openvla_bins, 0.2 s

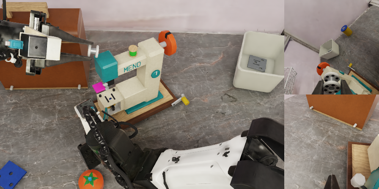R -133 89 664, -58 -30 76, 78 -47 42, 0. L -102 -78 482, 95 10 28, -15 97 18, 21. Camera 681, 4 -59 -81

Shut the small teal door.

127 127 130 128 129 128 0 128 128 128 128 128 128 30
